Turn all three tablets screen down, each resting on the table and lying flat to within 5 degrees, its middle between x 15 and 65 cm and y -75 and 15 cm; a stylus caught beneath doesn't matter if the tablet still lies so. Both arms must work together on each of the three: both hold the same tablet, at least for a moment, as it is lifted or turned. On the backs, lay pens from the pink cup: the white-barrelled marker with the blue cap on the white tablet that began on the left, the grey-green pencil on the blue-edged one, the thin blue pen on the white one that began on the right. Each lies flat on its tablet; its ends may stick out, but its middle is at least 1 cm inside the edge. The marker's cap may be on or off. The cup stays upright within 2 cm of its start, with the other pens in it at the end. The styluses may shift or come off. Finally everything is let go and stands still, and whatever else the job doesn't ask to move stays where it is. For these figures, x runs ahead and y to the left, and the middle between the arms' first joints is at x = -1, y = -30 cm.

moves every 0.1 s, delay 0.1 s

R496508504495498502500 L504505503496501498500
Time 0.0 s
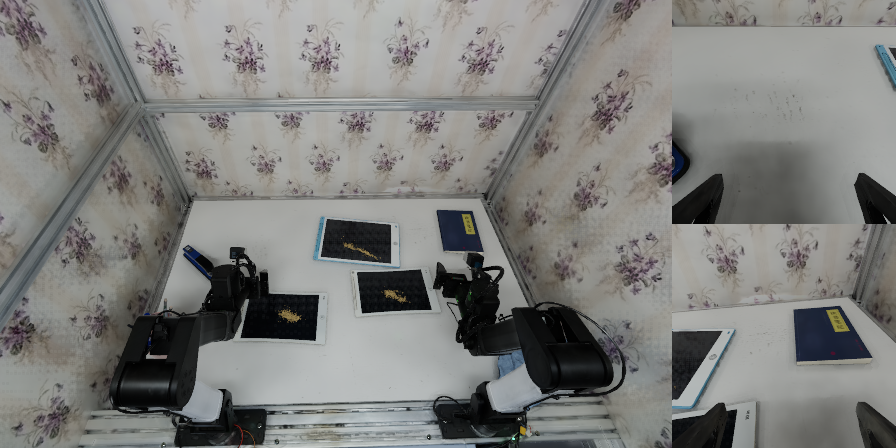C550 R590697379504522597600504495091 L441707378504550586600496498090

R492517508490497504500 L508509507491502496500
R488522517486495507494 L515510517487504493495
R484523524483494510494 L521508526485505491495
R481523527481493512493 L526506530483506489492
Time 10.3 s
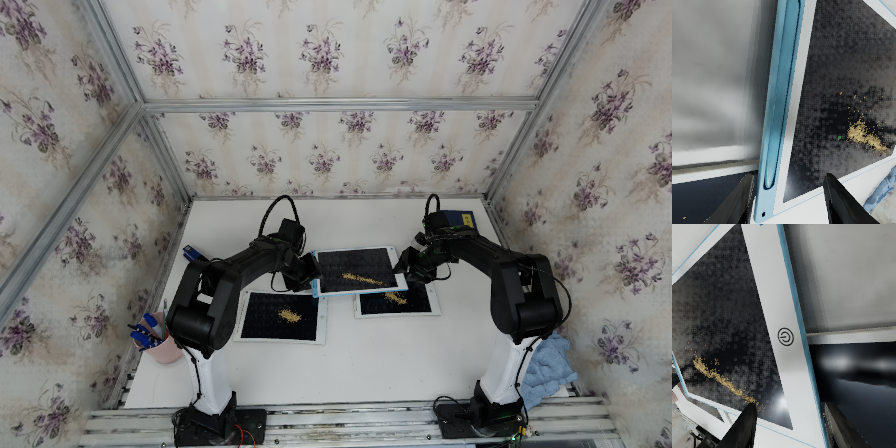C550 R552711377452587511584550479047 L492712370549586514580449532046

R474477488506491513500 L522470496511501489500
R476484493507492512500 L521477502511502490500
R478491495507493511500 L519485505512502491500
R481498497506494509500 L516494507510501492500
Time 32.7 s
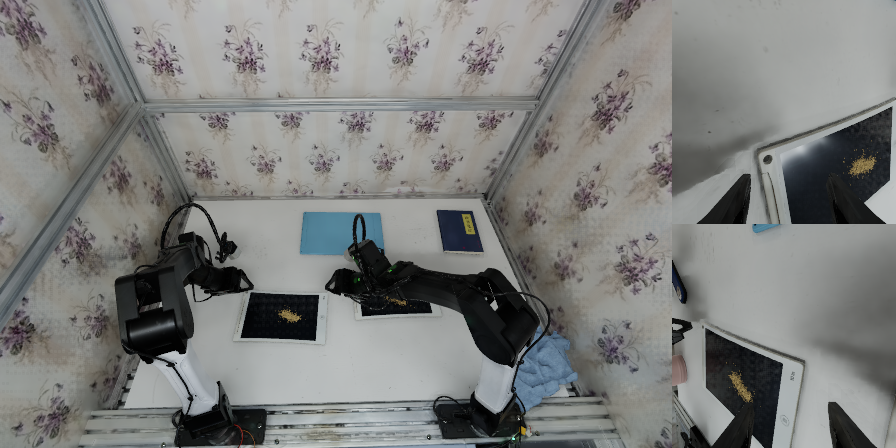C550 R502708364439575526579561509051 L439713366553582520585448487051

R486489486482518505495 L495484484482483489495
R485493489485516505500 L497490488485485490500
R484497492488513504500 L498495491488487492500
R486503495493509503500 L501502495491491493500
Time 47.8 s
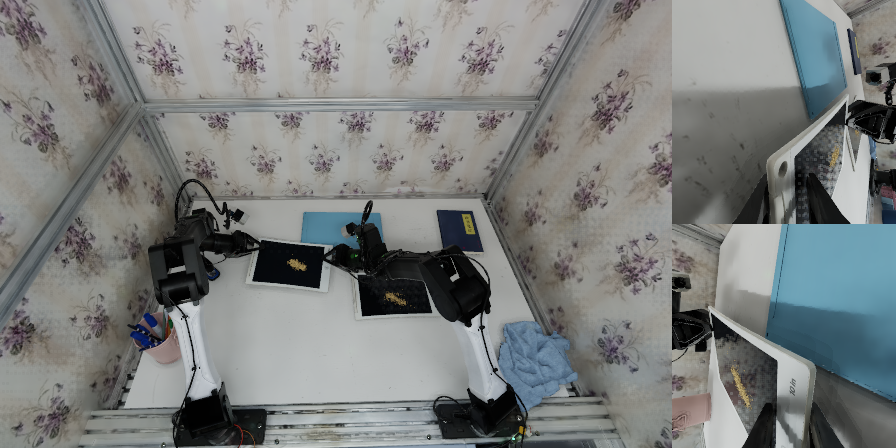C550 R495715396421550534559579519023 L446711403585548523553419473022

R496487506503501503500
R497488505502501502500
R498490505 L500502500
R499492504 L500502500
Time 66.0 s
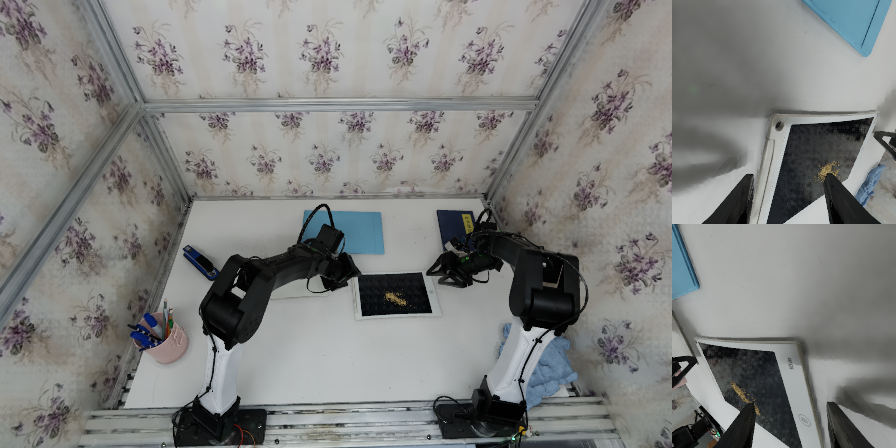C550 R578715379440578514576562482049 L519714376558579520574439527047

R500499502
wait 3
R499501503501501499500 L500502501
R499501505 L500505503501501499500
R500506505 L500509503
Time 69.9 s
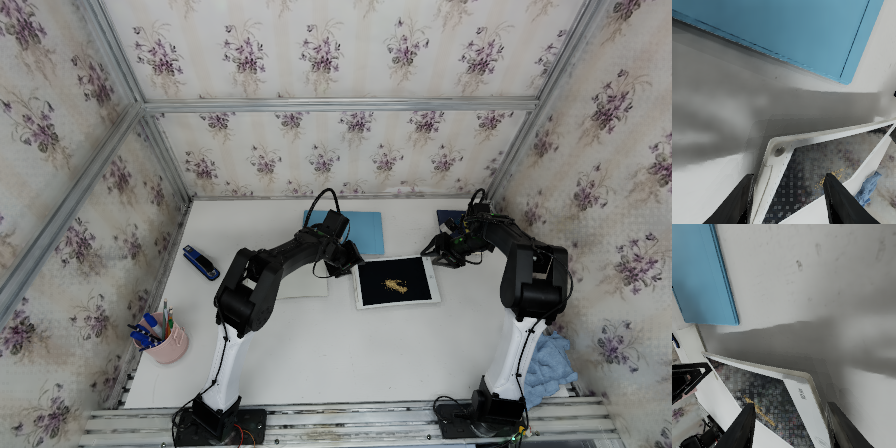C550 R574709394439577518576564485048 L522712388556581518576441527046

R475496512494498506500 L519477525503507490500
R475496512494498506500 L520478525503507490500
R474497512494498506500 L520477524503507490500
R474497511495498506500 L520476522504507490500
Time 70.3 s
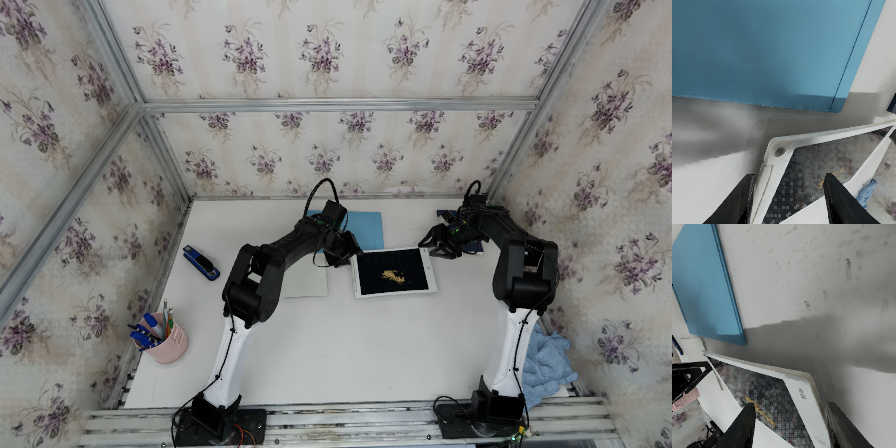C550 R574709403439577519575564485048 L521712397556581518576441527046

R474497509495497506500 L521476520505506489500
R477503504496497505500 L520483514505506490500
R479508501497498504500 L519490510505505490500
R483513496496498503500 L515498506503505492500
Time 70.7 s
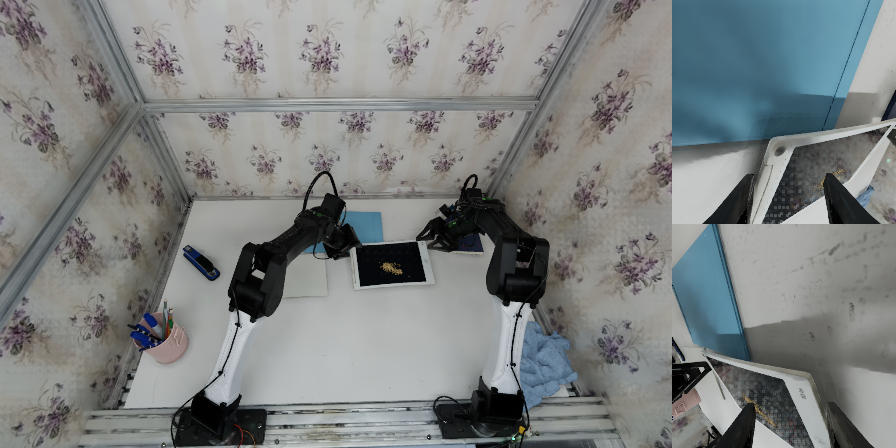C550 R574710407439577519575564485048 L521713402557580519576440526046

R486516495496499502500 L511502506503504493500
R490517494496499500500 L506504505502503495500
R494516492496499499500 L501505504501502497500
R501512494496499499500 L493502505501502497500
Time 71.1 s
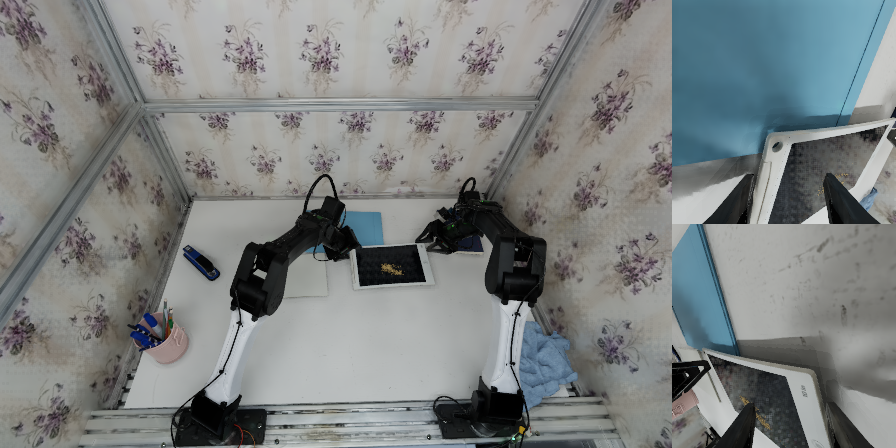C550 R574713407439578517576563484048 L521716402557580519576440526046

R507510495 L488500504501501497500
R512507497 L485500503501501497500
R511504499 L486497504
R507503498500501499500 L489496500
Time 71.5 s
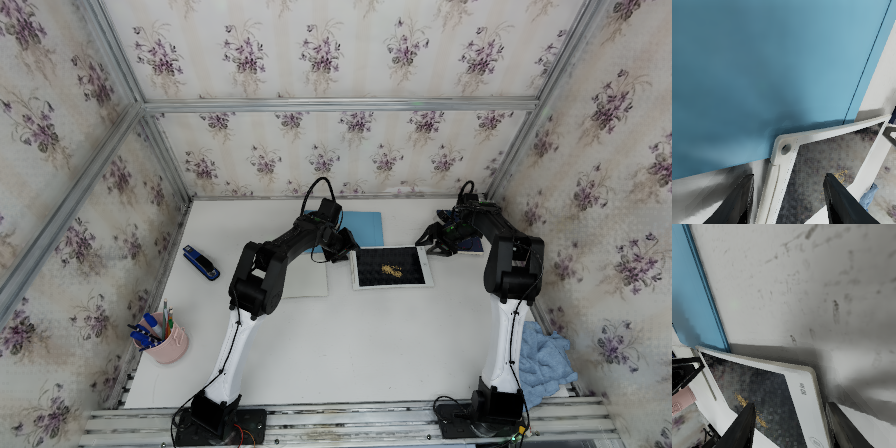C550 R575715407439578515576563484048 L520717402560578518574437524046

R504504497 L491498497501498501500
R501505496501501499500 L491499495500497502500
R501505497 L491501495499498503500
R500505498 L491505495498498503500
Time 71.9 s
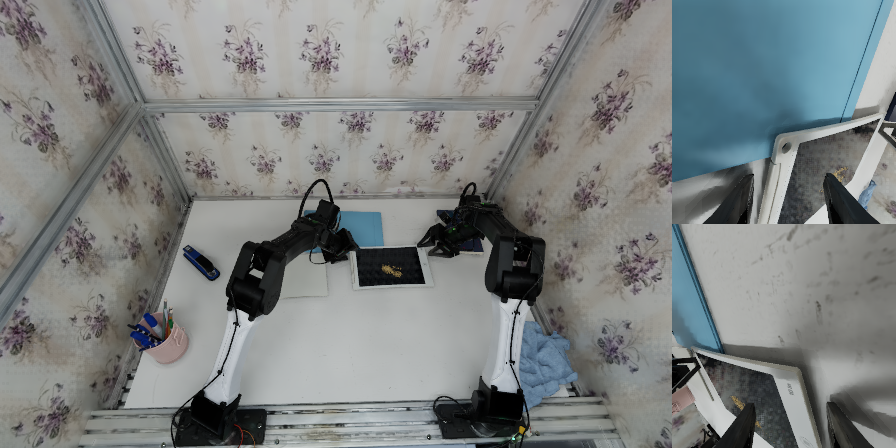C550 R576717406439578515576563483048 L520717402562576520573435522046

R501503499 L491505495497498503500
R502505498500501498500 L491507495497498503500
R503507498 L491510494496498504500
R503507498499501497500 L491510494496498504500
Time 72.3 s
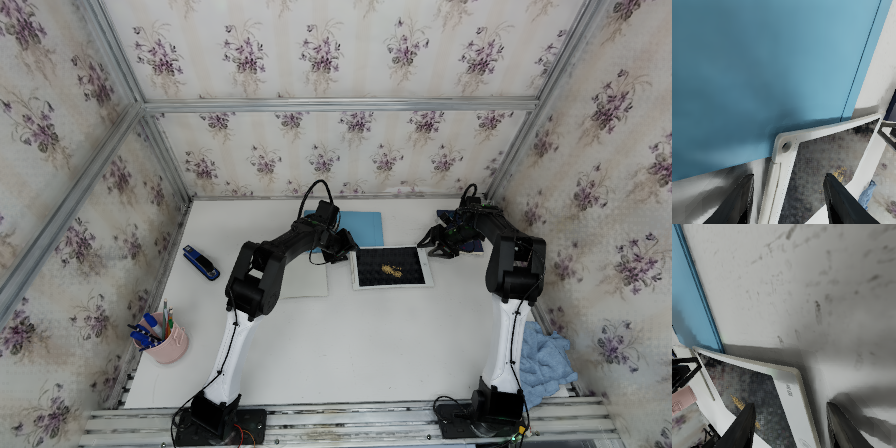C550 R576717406438577515575564483048 L520717402562576520573435522046

R503507498499501497500 L491510494496498504500
R503507498499501497500 L491509494496498504500
R503507498499501497500 L491510494496498504500
R503507498499502497500 L491510494496498504500
R503507498499502497500 L491510494496498504500
R503507498 L491509495496498504500
R502507498 L492509495496498504500
R502506498 L492509495496498504500
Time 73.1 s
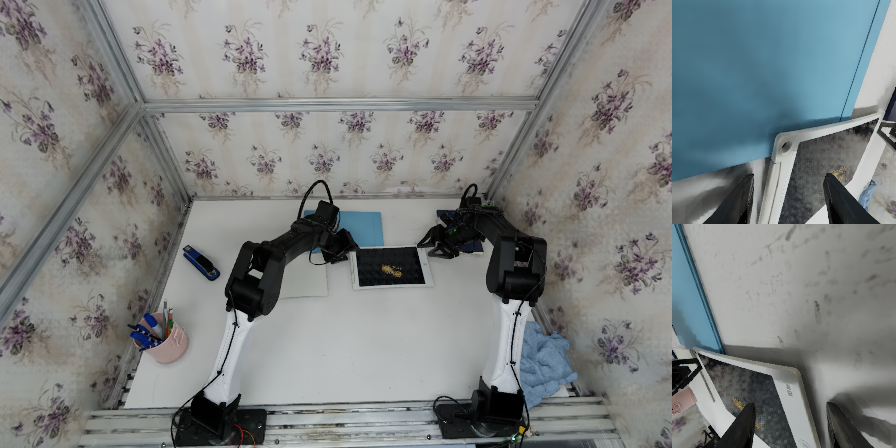C550 R576717406438577517575564483048 L520717402562576520573435522046

R502506498 L492509495496498503500
R502506498 L492508496496498503500
R502506498 L493508496497499503500
R502506498 L494508496497499503500
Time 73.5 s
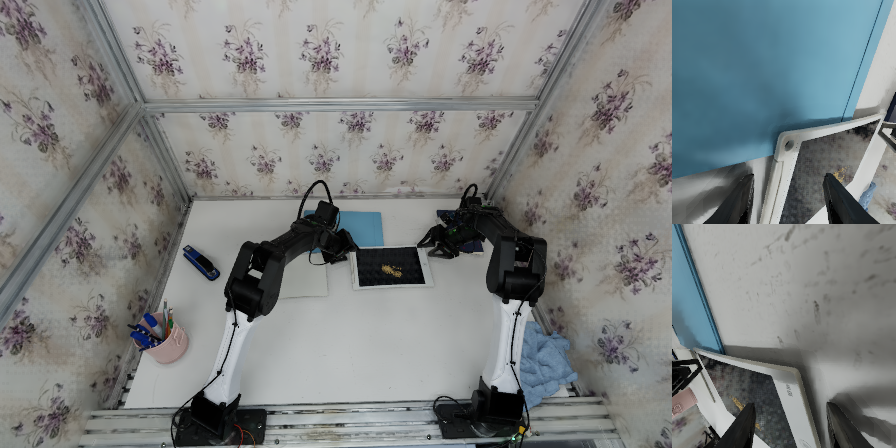C550 R576717406438577517575564482048 L519717402561576521573435522046

R502506498 L494508496497499503500
R502506498 L494508496497499502500
R502506498 L495508497497499502500
R502506498 L496507497497500502500
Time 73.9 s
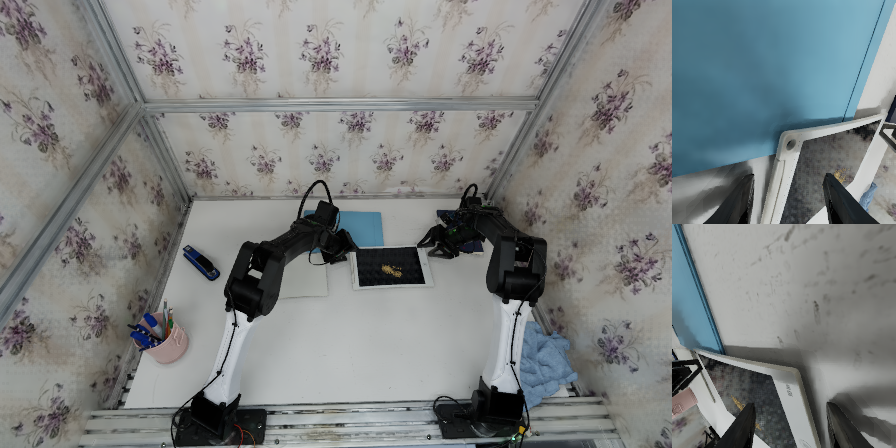C550 R576717406438577517575564482048 L519717401561577521573436523046

R502506498 L496507497497500502500
R502506498 L496507497497500502500
R502506498 L496507497497500502500
R502506498 L496507497497500502500
R502506498 L496507497497500502500
R502506498 L497507497
R502506498 L497507497
R502506498 L497507497
R502506498 L497507498
R503507498499499498500 L500508498498499501500
R504508498 L504509498498498501500
R501509499 L507513498498498501500
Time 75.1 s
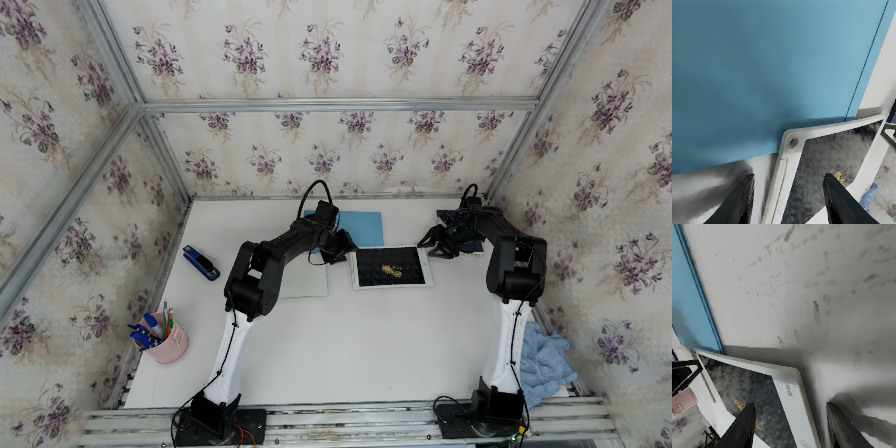C550 R576717406438577517575564482048 L518717401560577520573436524046

R498510499 L510517498
R495510498 L511517498
R493510498 L512517499
R490510498 L515516499
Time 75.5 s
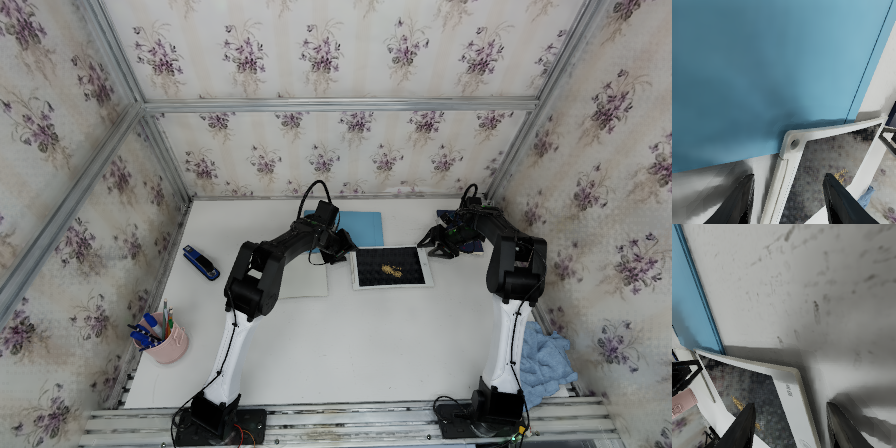C550 R576717406438577517575564482048 L518717401560577521573437527046

R488510497499498499500 L517515499500502500500
R486509496 L520515498500503499500
R484509495497498500500 L522514498500504498500
R484508494496498501500 L524512498500504497500
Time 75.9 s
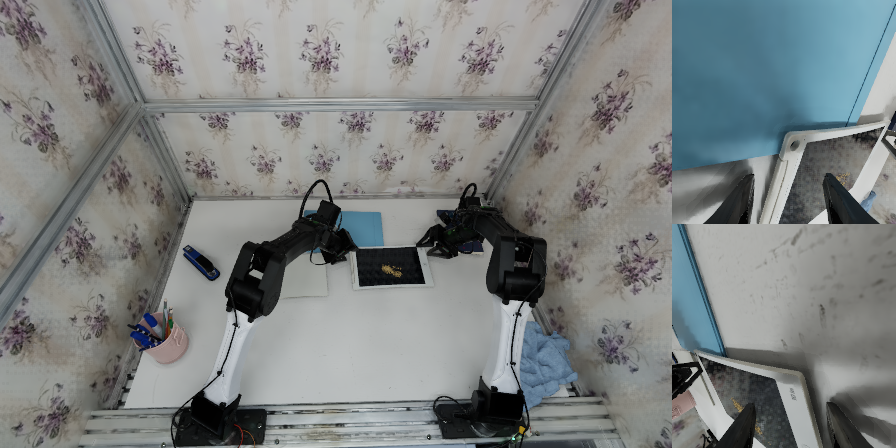C550 R575717407439577519575564484048 L519718402558579522574438528046

R484507492496498501500 L524511497500505496500
R483505494497496502500 L528506499503506494500
R481503495499495504500 L532500502505507492500
R485502495506493508492 L530495503512509488492
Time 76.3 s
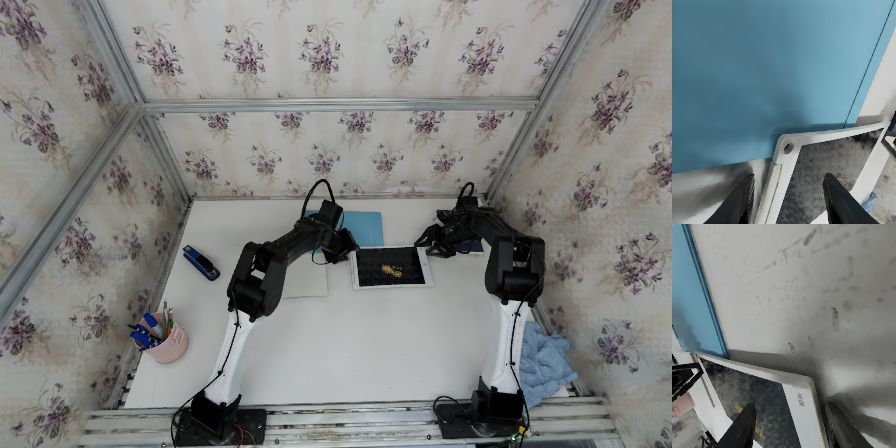C550 R573717407439577519576564485048 L520718402557579522574438527046

R489502495512491512492 L527491503519511485492
R488496493517488516484 L526485501525514481484
R485490492518486517486 L528478500529516480488
R484484491520484518487 L529473499530519479489
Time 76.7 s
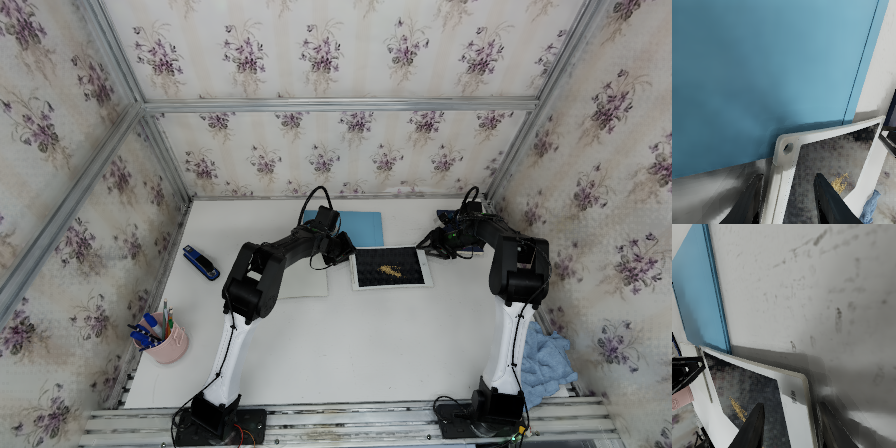C550 R574718406433570524571570495032 L519718401562573528572433519029

R482477489521482518494 L530467498532521479495
R484475489518485516500 L528468497527520482500
R486474491515488513500 L525469496522517486500
R490473494513490511500 L522470495518515489500
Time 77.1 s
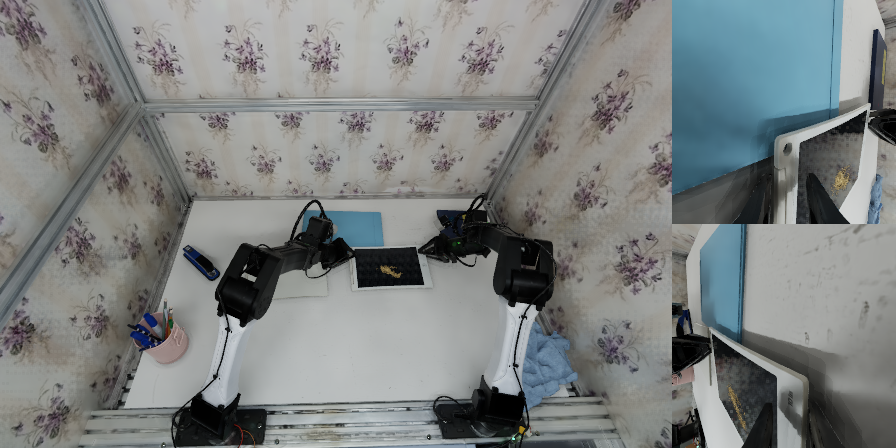C550 R573718404423558526562577515023 L520718400572560535565424497022

R493473496512492509500 L518472494516513490500
R494473498509494508500 L518472494513512490500
R493473498507495508500 L518472495510511491500
R493473499506496508500 L519471497509510491500
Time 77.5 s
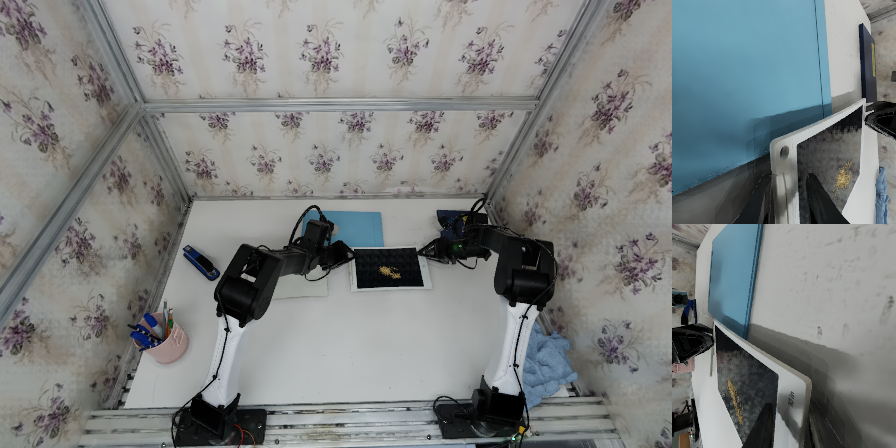C550 R573718403421556525561577522023 L520718399574557536564424490022

R493473500506497508500 L518472496508510492500
R493473500505497508500 L518472496508510492500
R493473501505497508500 L518472497508509492500
R494474501505497507500 L518473497507509492500
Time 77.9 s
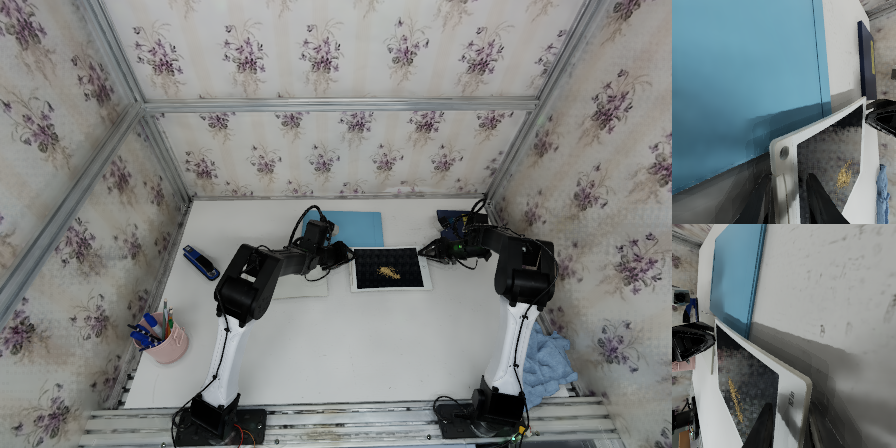C550 R572717402419554525559578522023 L520718399575557534563424488022

R495477503505498506500 L516473499507507492500
R495480504505498505500 L515474501507506492500
R494484504504498504500 L513475503508505493500
R494490503503499503500 L511478503507504495500
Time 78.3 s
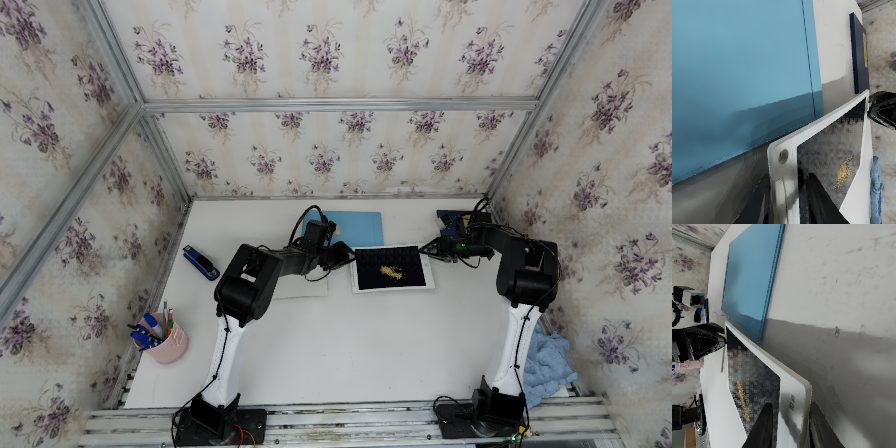C550 R572712403417549526555579526023 L522716397579553532559421485022

R496497500 L508482504506502497500
R497503500 L504486506504500498500
R498506499 L501489507504499499500
R498508499 L501491507503499499500
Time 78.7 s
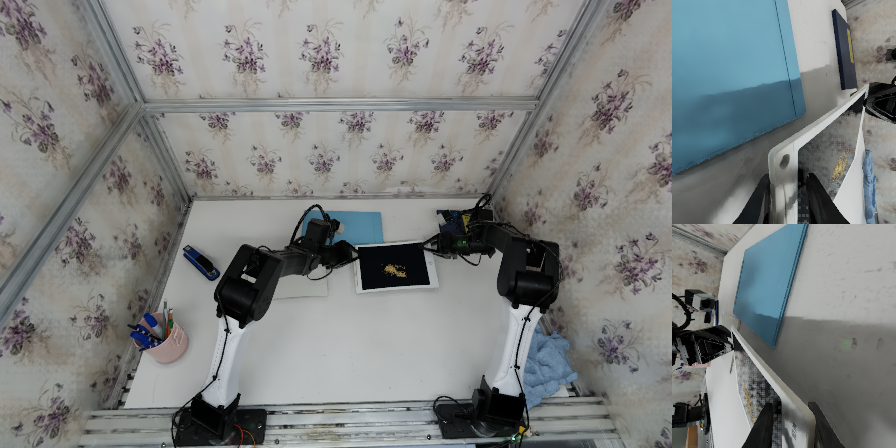C550 R572709403416547527553580528023 L524713397581551531557420481022

R499508498498500498500 L500493506
R499508498497500498500 L500494505
R499508497497500498500 L500495504
R499508497497500498500 L500495504
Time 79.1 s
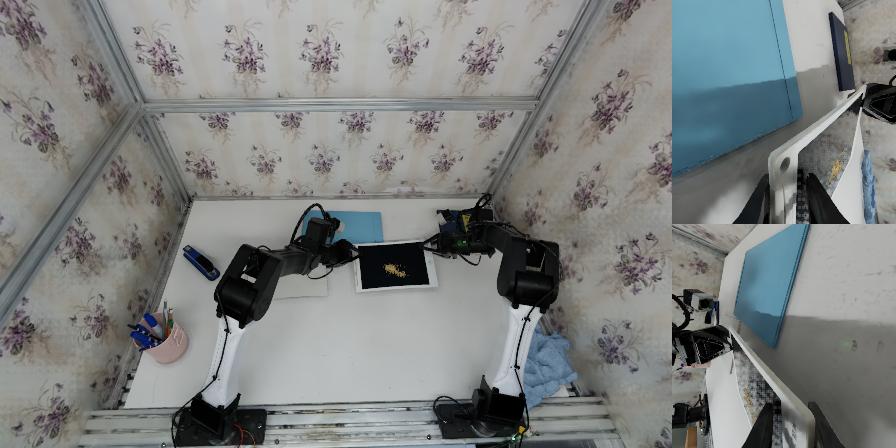C550 R572709404416546527553580529023 L524713397581550531557420480022

R499508497497500498500 L500495504
R499508497497500498500 L500496504
R499507497497500498500 L500496503
R500507497 L500496503
R500507497 L500496502
R500506498 L500496502
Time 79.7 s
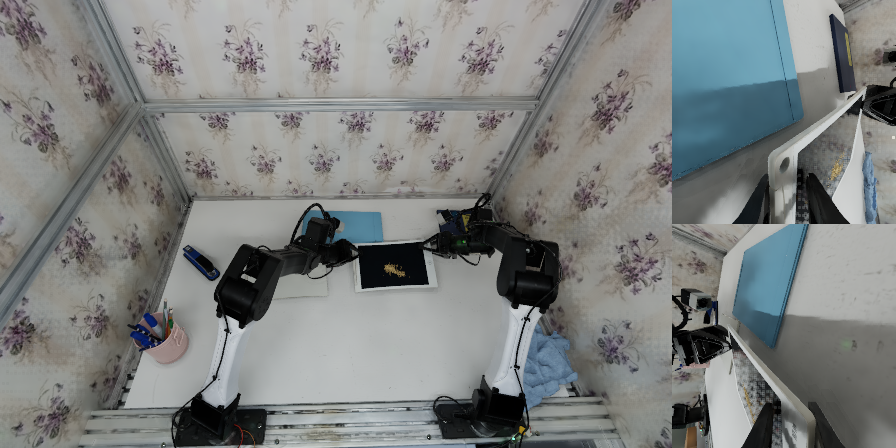C550 R572709404416547527554580528023 L524713398580550532558421480022

R500505498 L500496502
R500505498 L501496502
R501504499 L501496501
R501504499 L501497501
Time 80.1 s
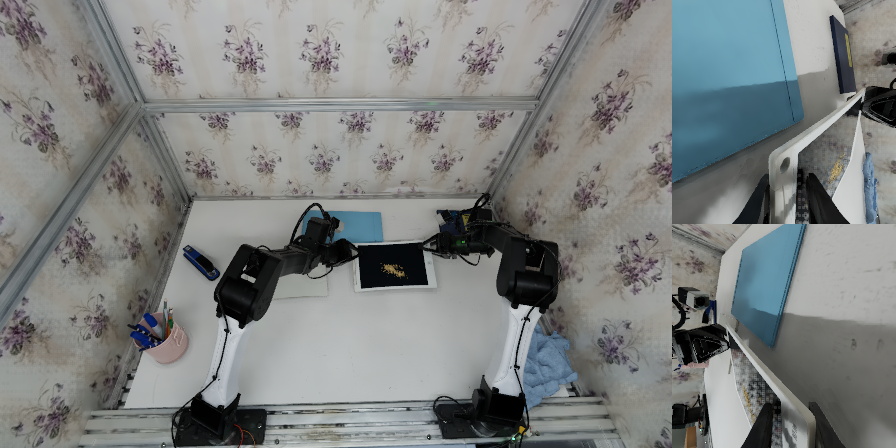C550 R572710403416548527554579528024 L524713398580550533558421480022

R501503499 L501497500
R500503500 L501497500
R500503500 L501497500
R500503500 L501497500
R500503500 L501497500
R500503500 L501497500
R500502500 L501497500
R500502500 L501497500
R500502500 L501497500
R500502500 L501498500
L501498500
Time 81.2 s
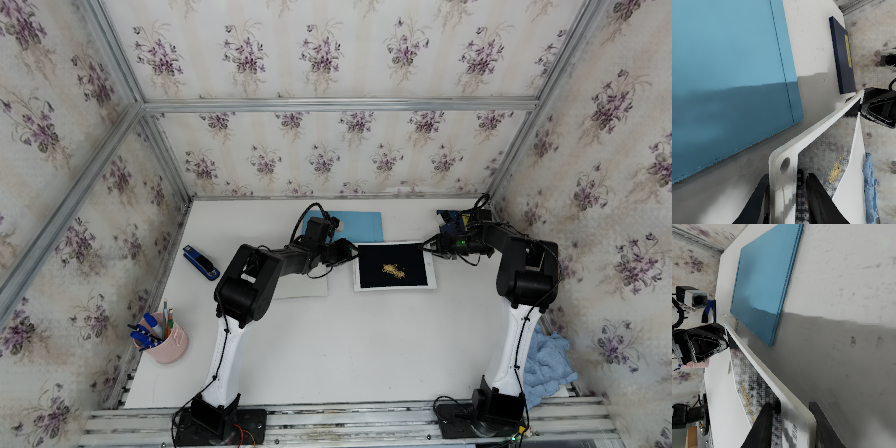C550 R572710403416548526554580527024 L524712398580550533558421480022

L501498500
L501498500
L501498500
R498494496507496500500 L504489496507504500500
R495488492513492500500 L507480492514508501500
R495482489520489498500 L507475489520511504500
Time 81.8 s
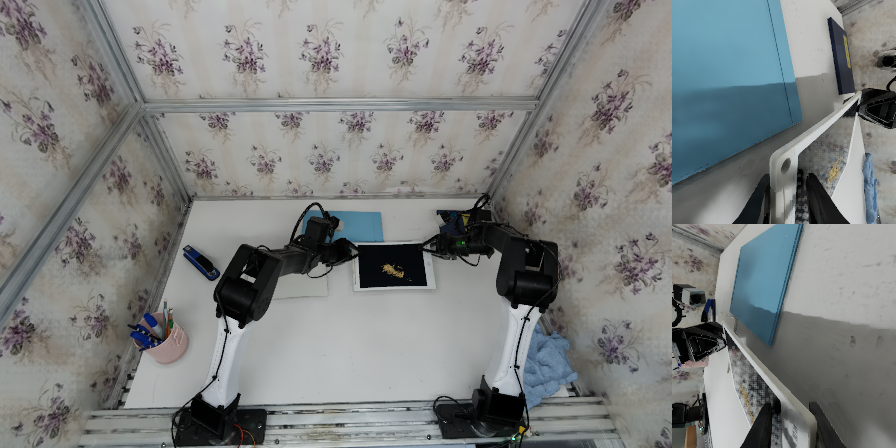C550 R571711403416548526554579529025 L524711399580549533558421478022

R496474489525487496495 L507476486524513505500
R497472488530486493506 L508480483526514507500
R499474488531487491500 L508489480525514510500
R499477487531487489500 L509494478525514511500
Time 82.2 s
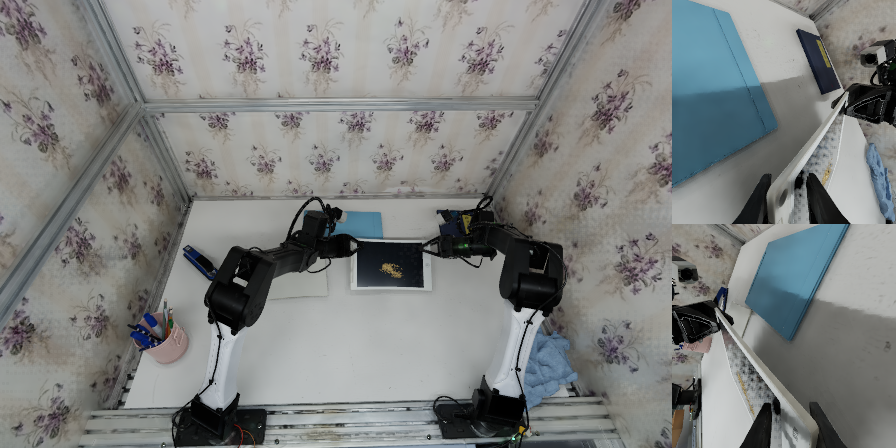C550 R570705399413541525549574547025 L524700398582544536557430457022

R500478487531487488500 L510497476525514513500
R499480486531486488509 L511502473524515513500
R499481485531486488500 L512506470523516514500
R498482483530486488500 L513511467522517515500
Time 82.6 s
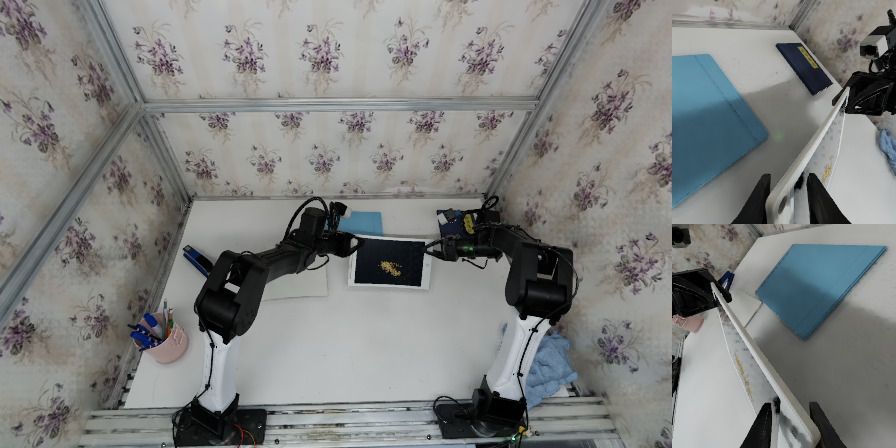C550 R570698393412541526546554570025 L524690394583540540556450434023

R497482481529485488500 L513516465521518517500
R496483479528484488500 L513523462518519518500
R496484477528483488500 L513529459516520520500
R496484475526482489514 L511539456512520521504
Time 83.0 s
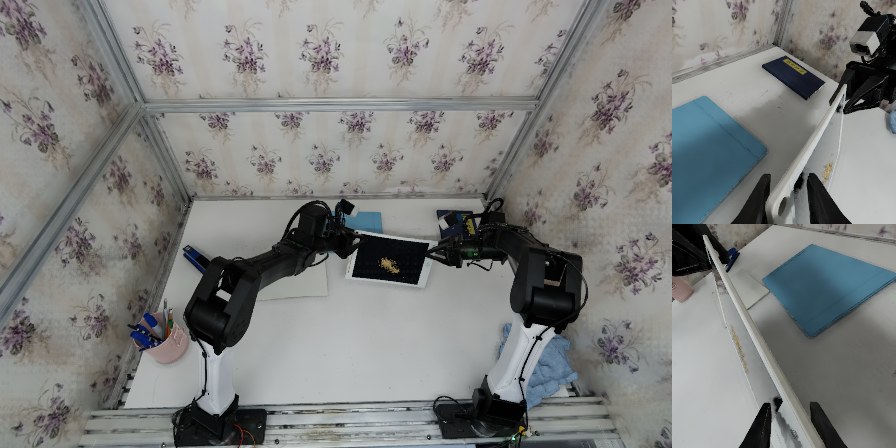C550 R571696389414544525542534584025 L525682391584536542552473419023

R496485475525481489500 L508548454508521523500
R498483475523481489496 L502559455503520526500
R507478485518488494490 L486566472495510524500
R510475493513495497494 L478568486490503521500
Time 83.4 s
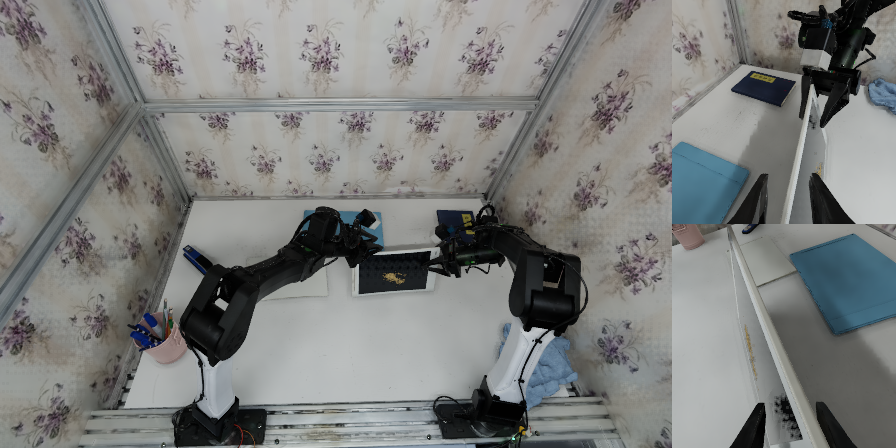C550 R567698379415552513522512597028 L534677378589535530531501405026

R510475493514494497500 L478567483490503522500
R510474489516491494495 L479565476492507525500
R510473484517487492495 L480564470493511528500
R511474483518486489490 L481561467494512531492
